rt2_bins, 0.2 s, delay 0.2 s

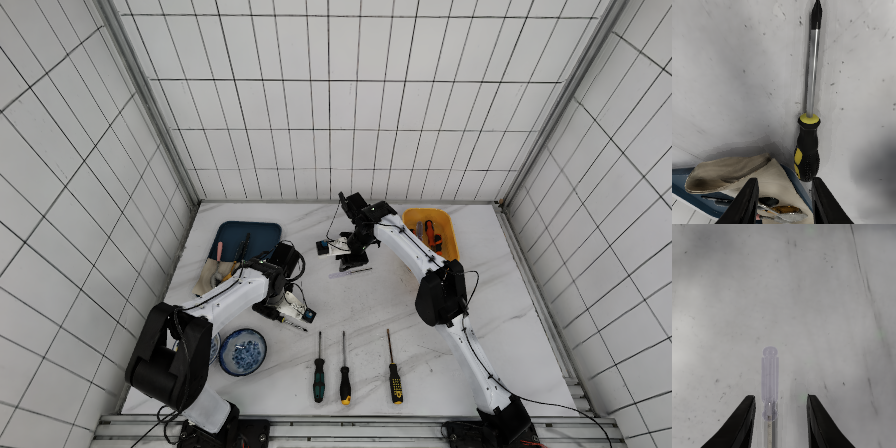R 439 39 62, -3 43 -90, 97 24 9, 38. L 302 221 65, 24 11 -96, -89 42 -17, 39. Camera -115 53 891, 65 0 -76, 0 -100 0

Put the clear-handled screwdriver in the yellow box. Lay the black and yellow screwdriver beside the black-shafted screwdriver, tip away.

0 130 118 127 123 130 128 152 127 129 121 130 132 130 145
